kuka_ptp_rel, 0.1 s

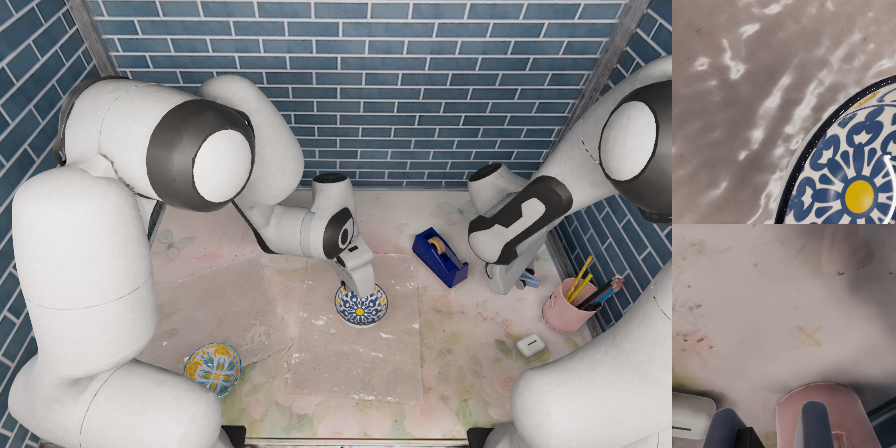R joints 0 9 -1 -148 -38 129 28, 351 -384 115, -34 -48 -81, 74 -67 8, 30. L joints -16 23 -19 -138 -16 150 85, 356 18 70, -27 -13 -95, -82 -49 30, 3. Camera -142 41 863, 65 0 -76, 1 -100 0

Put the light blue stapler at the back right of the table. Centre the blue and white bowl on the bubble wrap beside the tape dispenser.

R: PTP_REL {A1 0.01, A2 1.81, A3 0.13, A4 2.23, A5 -0.22, A6 0.00, A7 -1.49}
R: GRIP(22.3)
L: PTP_REL {A1 -0.08, A2 0.84, A3 0.08, A4 0.26, A5 0.17, A6 0.59, A7 -0.02}
L: GRIP(0.0)
